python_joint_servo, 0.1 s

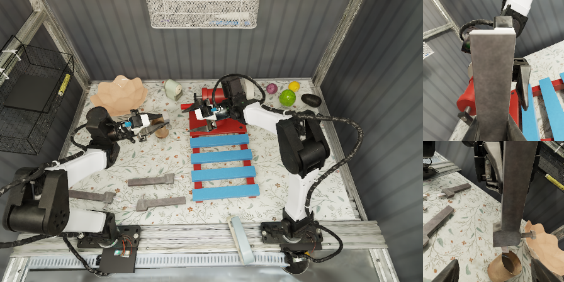R joints 26 109 75 -2 -71 -67, 332 34 208, -18 97 -18, 82 25 52, 62. L joints -7 78 33 47 65 30, 303 110 255, 30 -95 0, -81 -25 -53, 24. Camera -177 -38 863, 54 -1 -84, -2 -100 -1
right.servo_j([0.446, 1.910, 1.314, -0.038, -1.242, -1.175])
right.gripper.move(0.062)
left.servo_j([-0.128, 1.357, 0.577, 0.820, 1.134, 0.524])
left.gripper.move(0.024)

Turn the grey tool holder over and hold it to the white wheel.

right.servo_j([0.450, 1.919, 1.340, -0.004, -1.223, -1.148])
left.servo_j([-0.132, 1.356, 0.553, 0.822, 1.137, 0.561])
left.gripper.move(0.000)
